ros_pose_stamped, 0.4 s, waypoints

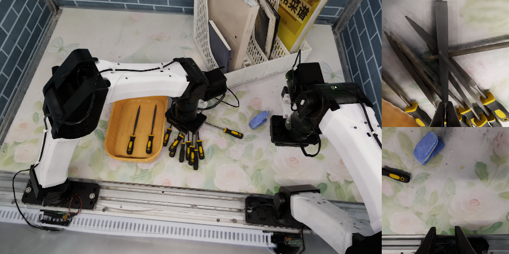R 171 -281 116, 11 0 -99, 3 -100 0, 25. L 215 -19 25, -10 5 -99, -49 -87 0, 4. Camera -96 -63 710, 43 3 -90, 9 -100 0
right_pose: {position: {x: 0.1705, y: -0.2814, z: 0.1156}, orientation: {x: 0.998, y: 0.013, z: 0.054, w: 0.001}}
right_gripper: {position: 0.0245}
left_pose: {position: {x: 0.2146, y: -0.0190, z: 0.0252}, orientation: {x: -0.965, y: 0.256, z: 0.056, w: 0.013}}
left_gripper: {position: 0.0044}

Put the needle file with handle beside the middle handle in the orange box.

right_pose: {position: {x: 0.1747, y: -0.2692, z: 0.1145}, orientation: {x: 0.999, y: 0.012, z: 0.052, w: 0.000}}
right_gripper: {position: 0.0248}
left_pose: {position: {x: 0.2140, y: -0.0191, z: 0.0324}, orientation: {x: -0.981, y: 0.183, z: 0.058, w: 0.010}}
left_gripper: {position: 0.0000}
